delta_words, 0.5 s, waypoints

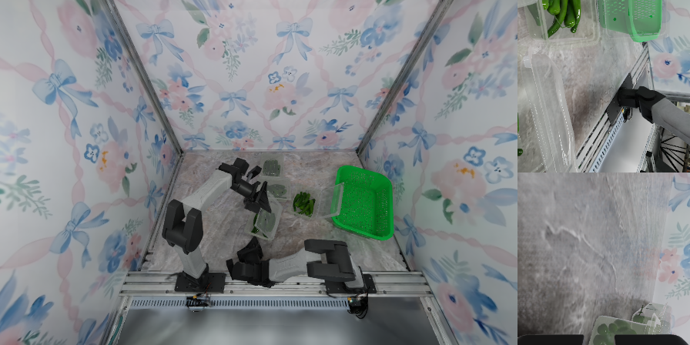R -21 860 297, -30 42 85, -16 -91 39, 0. L 17 699 349, 82 51 -26, 45 -85 -27, 73. Camera 886, 0 78 62, 100 1 0

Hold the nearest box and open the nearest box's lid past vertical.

R up 2 tipaway 0 L right 75 up 9 near 21 tipaway 2 ccw 2
